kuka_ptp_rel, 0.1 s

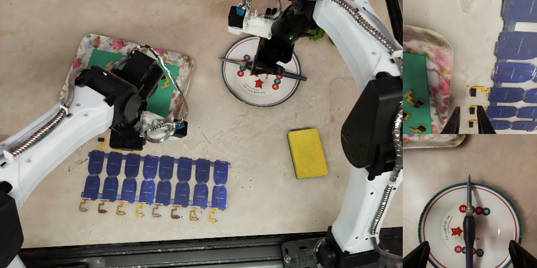R joints 5 126 109 -65 -18 -63, 452 -211 95, 10 32 -94, 93 -36 -2, 92. L joints -36 115 84 -59 1 63, 299 84 50, 0 0 -100, -99 17 0, 23. Camera 92 -29 750, 27 -4 -96, -11 -99 2

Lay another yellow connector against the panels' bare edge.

R: GRIP(92.2)
L: PTP_REL {A1 0.93, A2 0.96, A3 2.13, A4 -1.27, A5 -0.47, A6 -0.98}
L: GRIP(26.5)
